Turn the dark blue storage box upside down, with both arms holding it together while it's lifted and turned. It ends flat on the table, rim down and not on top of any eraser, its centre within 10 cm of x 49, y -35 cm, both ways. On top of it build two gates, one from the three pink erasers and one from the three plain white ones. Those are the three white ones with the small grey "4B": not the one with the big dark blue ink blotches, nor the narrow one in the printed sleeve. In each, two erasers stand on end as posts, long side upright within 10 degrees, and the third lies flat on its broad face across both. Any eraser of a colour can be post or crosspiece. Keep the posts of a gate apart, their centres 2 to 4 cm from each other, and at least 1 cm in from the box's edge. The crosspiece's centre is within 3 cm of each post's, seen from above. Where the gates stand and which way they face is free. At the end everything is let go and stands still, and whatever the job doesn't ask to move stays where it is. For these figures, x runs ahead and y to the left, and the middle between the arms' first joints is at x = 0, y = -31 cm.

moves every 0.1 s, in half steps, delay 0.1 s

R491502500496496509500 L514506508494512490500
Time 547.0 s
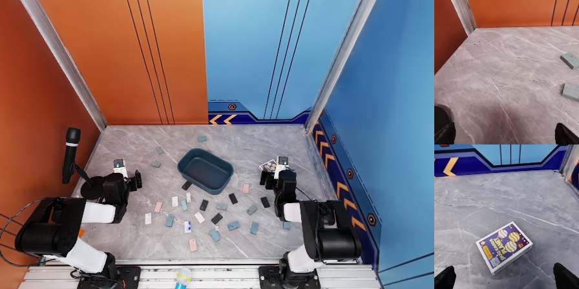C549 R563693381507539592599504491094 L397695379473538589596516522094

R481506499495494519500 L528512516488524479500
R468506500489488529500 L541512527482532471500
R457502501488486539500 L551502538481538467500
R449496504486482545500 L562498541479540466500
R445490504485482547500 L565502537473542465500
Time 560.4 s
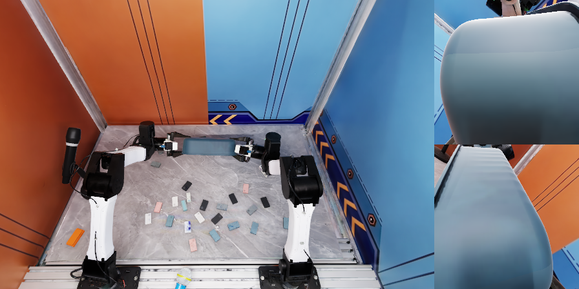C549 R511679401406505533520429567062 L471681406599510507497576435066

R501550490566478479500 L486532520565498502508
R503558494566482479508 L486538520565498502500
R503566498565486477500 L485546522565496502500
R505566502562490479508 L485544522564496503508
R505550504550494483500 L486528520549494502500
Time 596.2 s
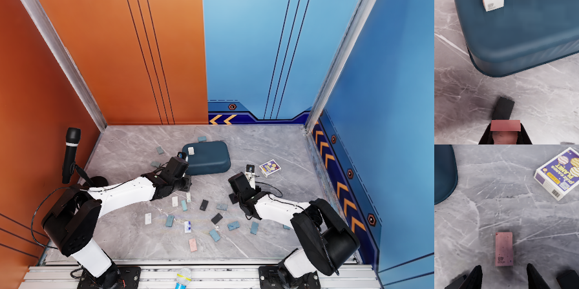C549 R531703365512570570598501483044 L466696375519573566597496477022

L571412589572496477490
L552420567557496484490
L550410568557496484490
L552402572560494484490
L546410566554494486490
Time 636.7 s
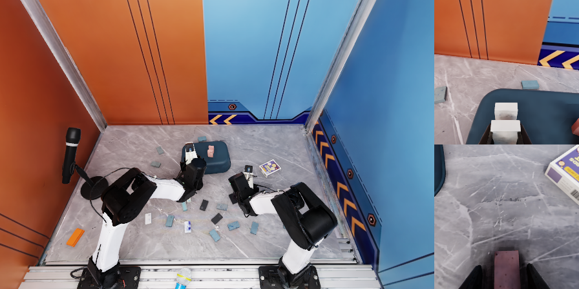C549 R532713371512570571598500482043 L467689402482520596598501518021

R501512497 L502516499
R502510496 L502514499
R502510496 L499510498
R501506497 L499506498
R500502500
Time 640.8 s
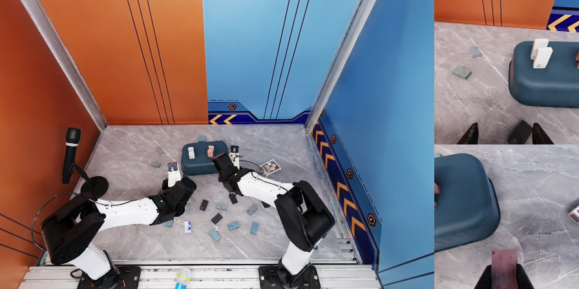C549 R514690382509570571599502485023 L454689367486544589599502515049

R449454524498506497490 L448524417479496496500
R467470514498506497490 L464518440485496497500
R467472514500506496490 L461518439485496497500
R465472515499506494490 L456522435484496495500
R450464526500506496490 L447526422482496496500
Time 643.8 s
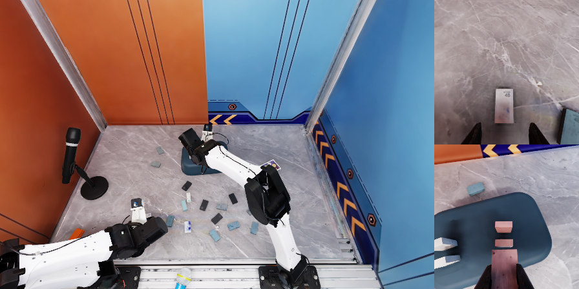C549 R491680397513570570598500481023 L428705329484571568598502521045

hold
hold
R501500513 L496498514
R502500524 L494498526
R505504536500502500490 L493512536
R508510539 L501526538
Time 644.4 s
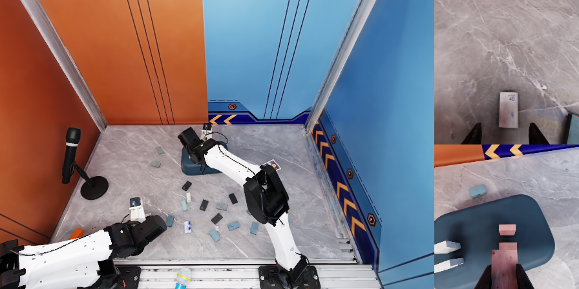C549 R489679399513569571598501481023 L425705332481571568597503524045

R512510530 L510528529501510497500
R512514525 L518526524502510496500
R507514521 L522520522503510494500
R504512519 L520518519503508494500
R503516517 L518516515503506494500
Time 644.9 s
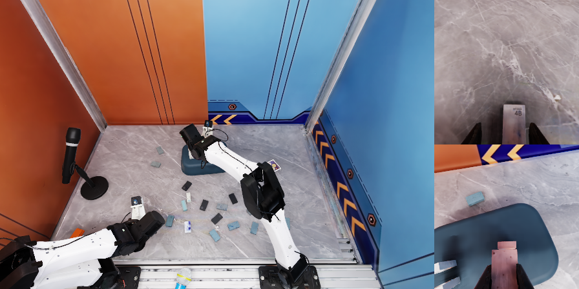C549 R491681404515569571598500479023 L424712334481571567597505522045

R502516515 L517514513503506494500
R499516514 L516512512502504495500
R498516513 L515510510502504495500
R499516510 L515508510502504495500
R498518508 L511508507
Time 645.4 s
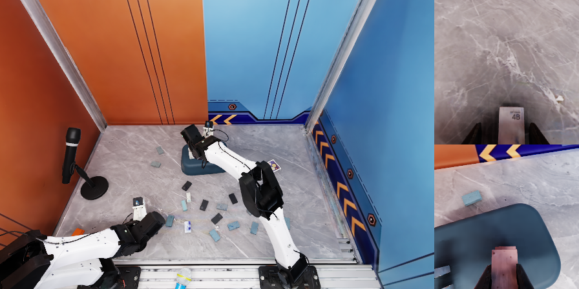C549 R492683406515569570598500479023 L425714335482571568598504522045

R500522504 L510506506
R502524503 L508504507
R504524502 L508502507
R503520501 L508502507
R503520501 L508502507
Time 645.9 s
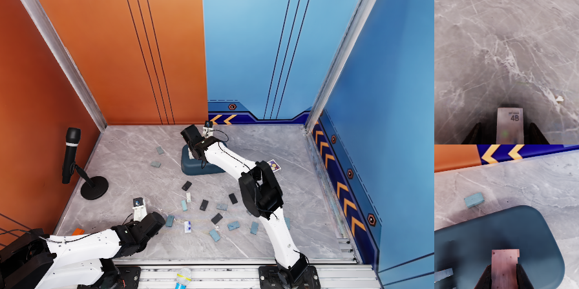C549 R491684406515569571598501479023 L425715335483571568598503521045

R504520500 L507502505
R504516500 L507500505
R501508502 L506500503
L504500502
hold
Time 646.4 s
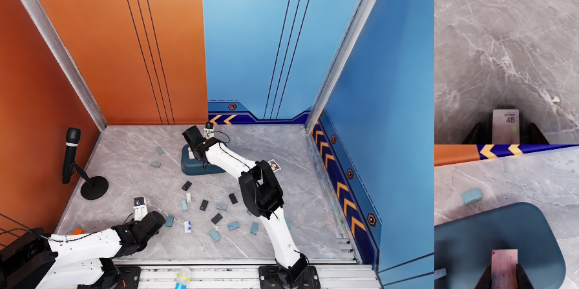C549 R492686406514570570598500481023 L426715336485571568598502520045

hold
hold
hold
R500498500500502500533 L500500500501500502468
R500498500500502500533 L500500500500500500468
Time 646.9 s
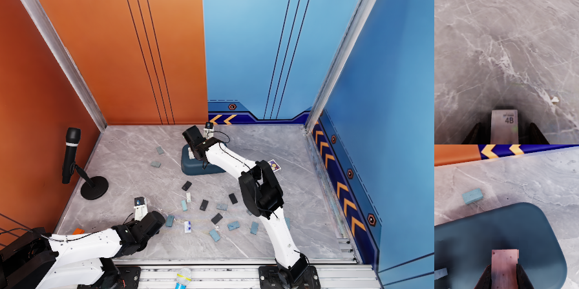C549 R492686406513570570598500481033 L426716336485571568598502520030

R500498500500502500522 L500500500500500500483
R500494500 L500498500502500499490
R500492500 L500498500502500499490
R500494500 L500498500502500499490
R502488496 L500480500
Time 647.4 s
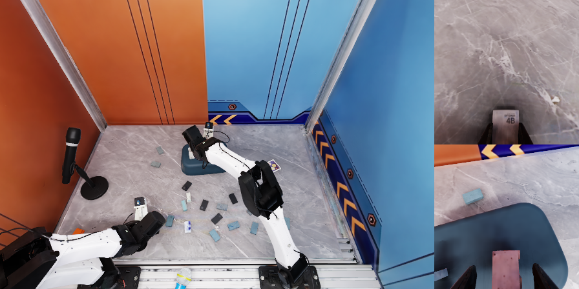C549 R491686407513570570598500481054 L426716336485571568598502520023

R503478494 L500464500
R502462487 L513444515498498501490
R500448484 L529434532493498504490
R519444485 L539436545490498506490
R532442484501500502500 L538446547486498508490
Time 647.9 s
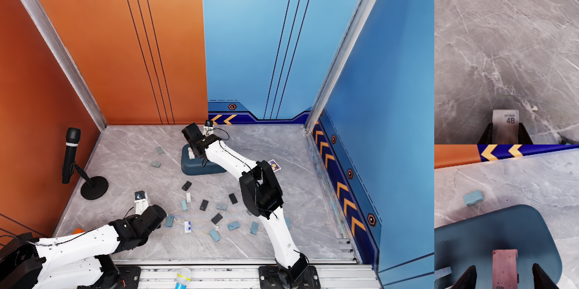C549 R492683406514571569598500480054 L431705341486570570598499521023

R544440484 L533460541484500509490
R558438485 L536464544483500507490
R575446490 L540464546485500506490
R580456491500498500500 L543462552485500506490
R557464495 L529474534489502504490
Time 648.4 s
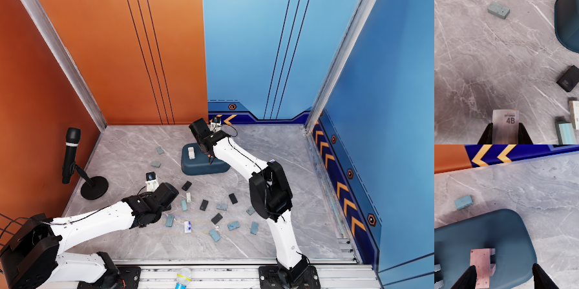C549 R503676404516572568598499478054 L440696353483574565598503522023

R554464497502494503500 L529476534489502504490
R560468496502492503500 L532476540488502507490
R572466494504492502500 L543470556487502505490
R559462499506494503500 L534476543490502503490
R555462499507494505500 L530478541490502503490
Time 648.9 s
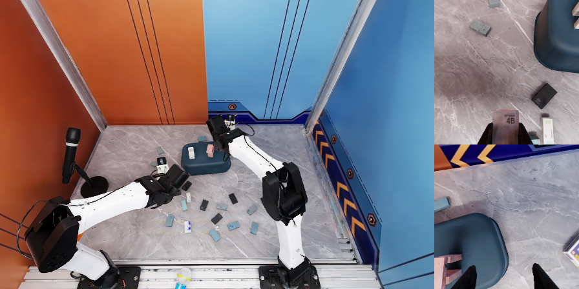C549 R518674404518573566597497477054 L449689363484576562598503522023

R550466499509492504500 L531480542490502506490
R560472496506492503500 L544474558491502505490
R549470497506494503500 L531482542493502504490
R538468502509494504500 L528484542495504503490
R522470499509492504500 L528486546495504503490
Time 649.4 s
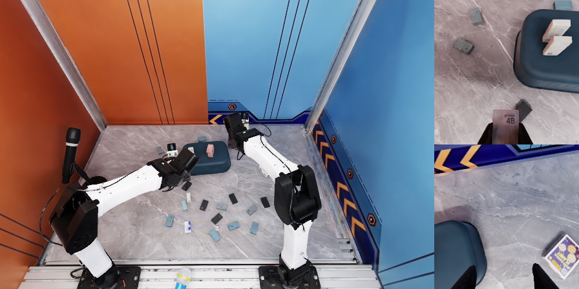C549 R529673405518573566597498476054 L456685373484578561598505521023

R520476495509492504500 L543480563
R511476496509492504500 L533488546
R512474498509494504500 L527492540498504501490
R508472498509494504500 L520498535501504502490
R507474496509494504500 L525494544503504501490
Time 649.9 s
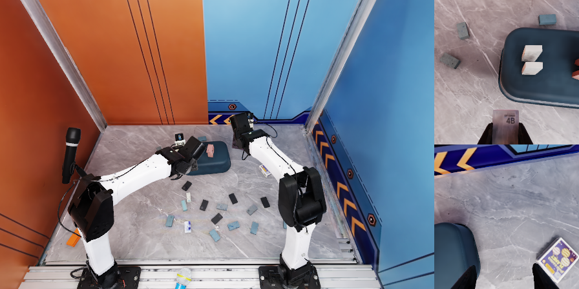C549 R532673405516572567598498478054 L463682383485577562598504519023

R509474495508494502500 L525494544504504500490
R507474496508496502500 L521494534
R502474496506496503500 L518496531506502499490
R501474497506496503500 L515498531508500498490
R500476496506496503500 L515500531509500500490
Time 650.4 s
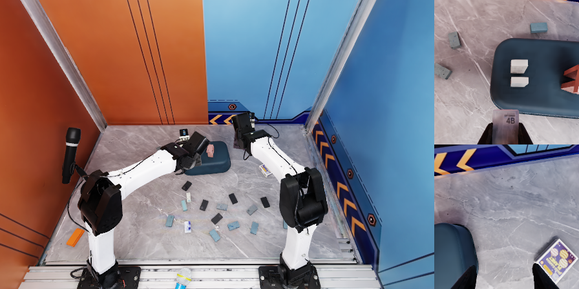C549 R533673405516572567598498479054 L466682388486576564598503517023

R501474497506496503500 L513498532511500499490
R501478497506496503500 L511496531511500499490
R501486497505498502500 L511492531512498500490
L509494532512498500490
R498506501 L507496528510498501490
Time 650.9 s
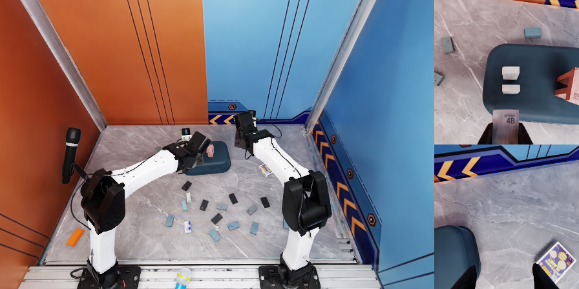C549 R533669404514570570598500480054 L468682391488574566599502516023

R498504501 L504494523507498501490
L502492520507496501490
L501492518507496501490
R498504501 L500494516505496502490
R498504501 L500494516505496502490
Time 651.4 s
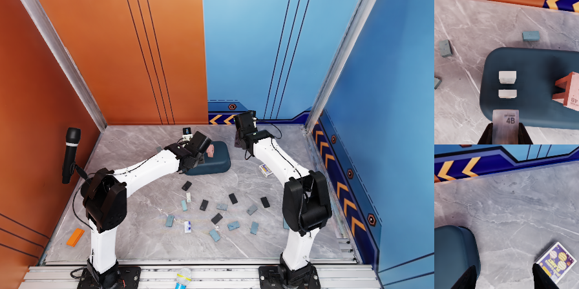C549 R533669404514570570598500480054 L469682393487573568599502517023

R498504501 L501496513
L498496508
L498498504
hold
hold
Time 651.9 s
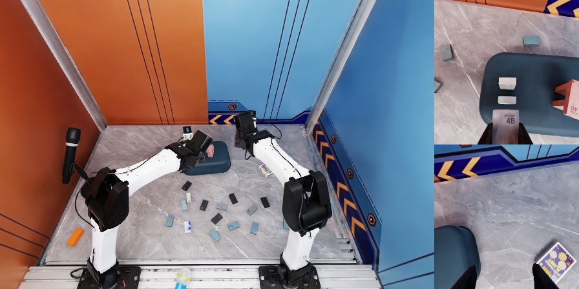C549 R533669404514570570598500480054 L468682394486571569598502518023

hold
hold
hold
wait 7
L500500512
L497500527
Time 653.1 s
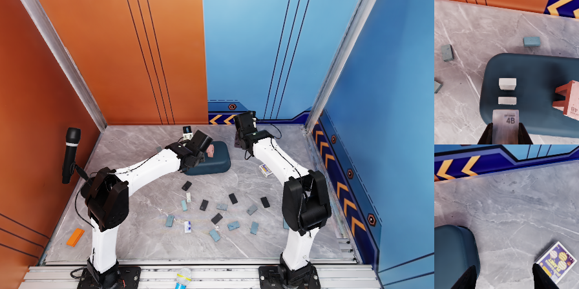C549 R533669404514570570598500480054 L468682395486571569598502518023

L495504540500502500490
L493512541
L499514526497506502490
L505516520496508500490
L508516518497508499490
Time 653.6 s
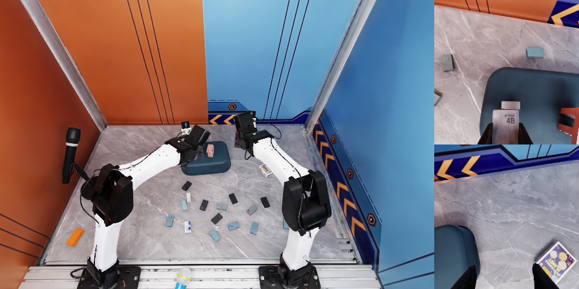C549 R533669404514570570598500480054 L466682402484570569598503520023

L508514518496508498490
L506518515496506498490
L507518512497506499490
L508518507499506498490
L509518504499506498490
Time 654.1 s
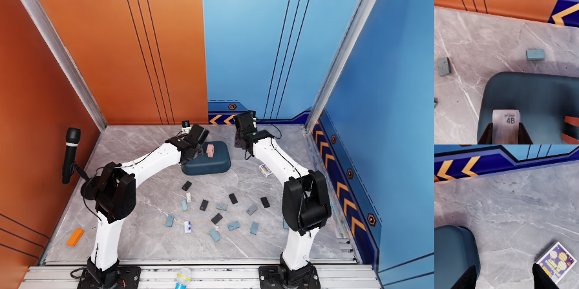C549 R533669405514570570598500480054 L466684405485570569598503519023

L508520502
L506526499496504498490
L504530495495504498490
L502532492494504501490
L502532492492504502490
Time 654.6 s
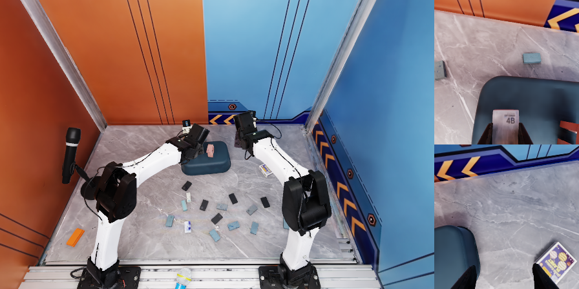C549 R533669405514570570598500480054 L467684406486569571598501518023

L502528492492504502490
L502526492494504501490
L502522492494504501490
L502520492494504501490
L501518490494504501490
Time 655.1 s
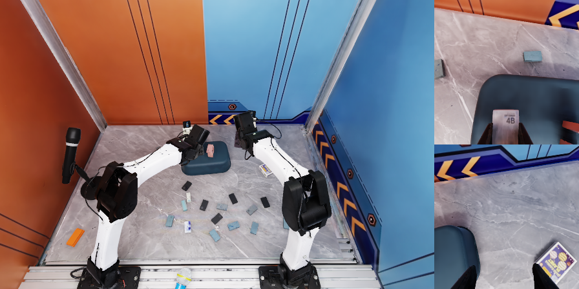C549 R533669405514570570598500480054 L467686406487570570598501518023

L501516493
L500512496
hold
hold
hold
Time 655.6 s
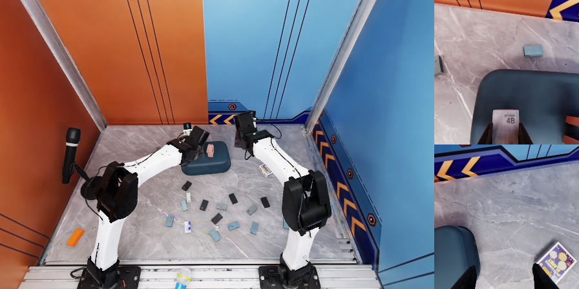C549 R533669405514570570598500480054 L467688405487571569599502516023

L500500500500500500533
L500500500500500500533
L499502498500500500521
hold
hold
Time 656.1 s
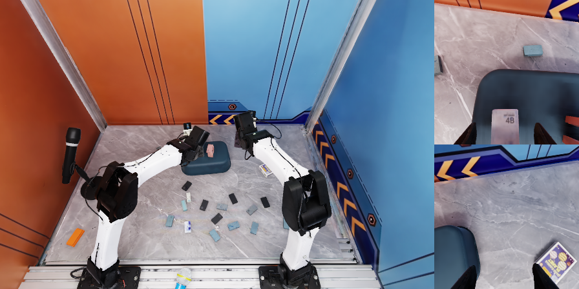C549 R533669405514570570598500480054 L467688405487571569599502516055

L501496502
L502484499
L501474497
L502456492
L503438485
L483420487504500495500
L460410486507498492500
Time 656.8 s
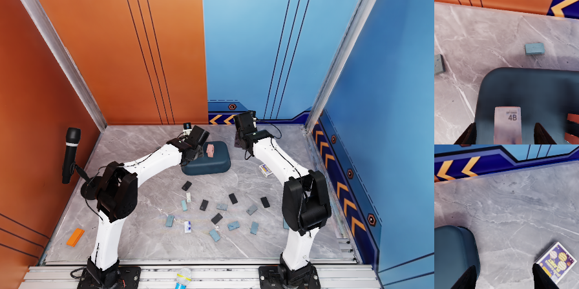C549 R533669405514570570598500480054 L466687404486572568599503516055

L435418486507500492500
L413432489506498494500
L427454493
L442474499503502498500
L455482498503506498500
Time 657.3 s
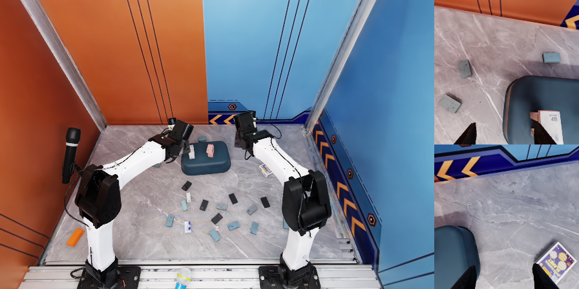C549 R533669405514570570598500480054 L451680403485572567598502520055

L458482499504506500500
L462472501508504498500
L477460504511504496500
L485462502511504496500
L488462502511504496500
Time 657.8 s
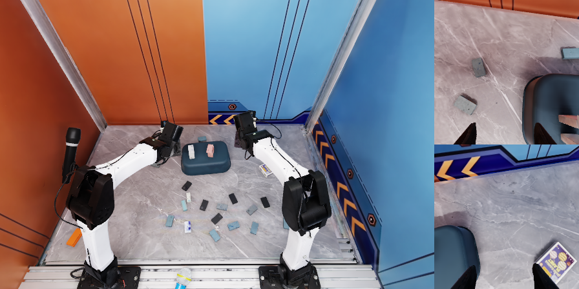C549 R533669405514570570598500480054 L444683403485574566598504518055

L485466502509502495500
L483466503509502495500
L487466501509502495500
L488466500510502497500
L488466500510502497500
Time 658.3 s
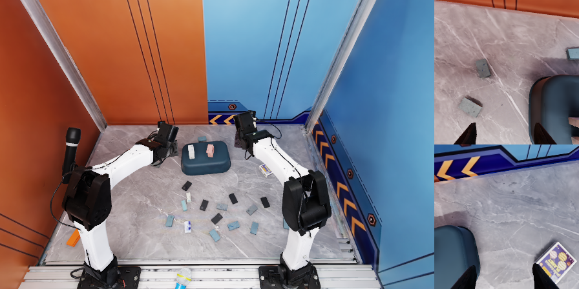C549 R533669405514570570598500480054 L441685403486574566598504517055

L491464500510502497500
L496462500510502497500
L499460503510502497500
L503462501509502495500
L503462501509500495500
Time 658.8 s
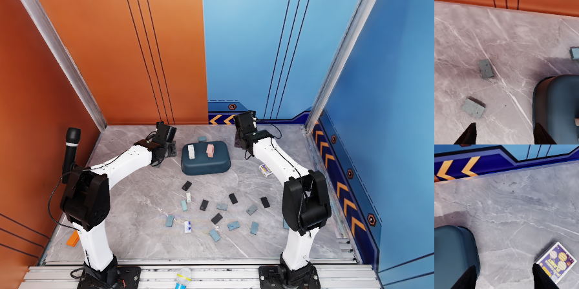C549 R533669405514570570598500480054 L439685403486574566599505516055

L503462501509500495500
L500466500509500495500
L500476500505500497500
L501490502
hold
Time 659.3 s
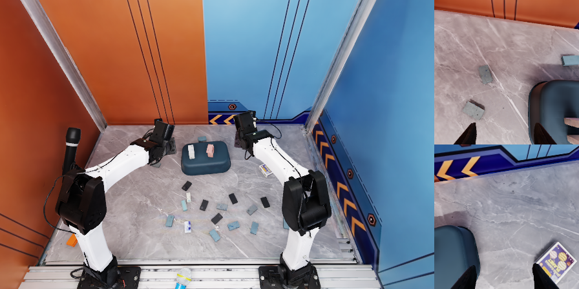C549 R533669405514570570598500480054 L440679403487571569599501516055

L500506500
L500506500
L500506500
L500506500
L500506500
L500506500
L500506500
L500506500
L500506500
L500506500
L500506500
L500504500
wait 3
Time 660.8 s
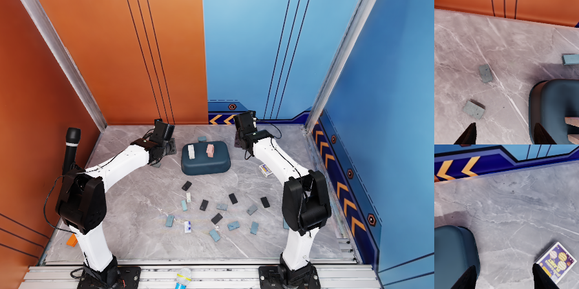C549 R533669405514570570598500480054 L440680403487572569599502516055

hold
hold
hold
hold
hold
